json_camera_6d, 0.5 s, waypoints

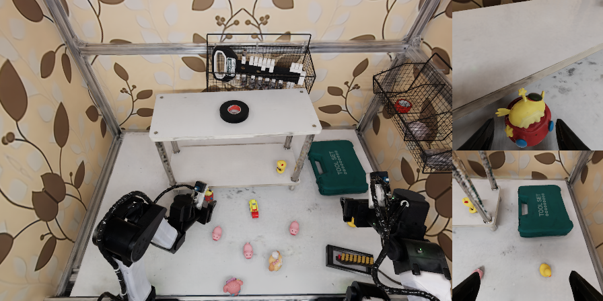R 383 143 734, 1 -26 96, 100 -2 -1, 93. L -74 183 958, 42 -31 85, 88 34 -32, 64. Camera 882, -2 -64 -77
{"right": {"position": [0.383, 0.143, 0.734], "rotation": [-0.019, -0.965, -0.262, 1.000, -0.015, -0.015], "gripper": 0.093}, "left": {"position": [-0.074, 0.183, 0.958], "rotation": [0.195, -0.888, -0.417, 0.885, 0.342, -0.316], "gripper": 0.064}}

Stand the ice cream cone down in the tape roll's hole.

{"right": {"position": [0.383, 0.143, 0.734], "rotation": [-0.019, -0.965, -0.261, 1.000, -0.016, -0.014], "gripper": 0.093}, "left": {"position": [-0.069, 0.171, 0.957], "rotation": [0.184, -0.873, -0.452, 0.885, 0.347, -0.310], "gripper": 0.046}}
